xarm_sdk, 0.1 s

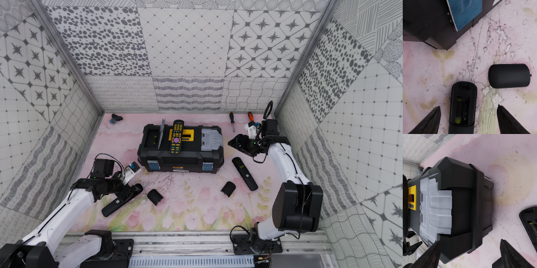R 376 -242 183, 43 59 -68, -1 -76 -65, 69. L 237 230 89, 35 -35 -87, -71 -71 0, 64. Camera -86 -51 896, 60 -4 -80, -3 -100 2
right.set_servo_cartesian([376.0, -242.5, 183.2, -136.2, -18.9, -17.9])
right.set_gripper_position(634)
left.set_servo_cartesian([236.7, 229.8, 89.5, -179.8, -29.9, -45.2])
left.set_gripper_position(588)

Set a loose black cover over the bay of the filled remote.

right.set_servo_cartesian([360.7, -261.7, 169.2, -140.8, -29.0, -13.3])
right.set_gripper_position(641)
left.set_servo_cartesian([224.6, 227.7, 86.7, -182.4, -26.7, -32.0])
left.set_gripper_position(647)
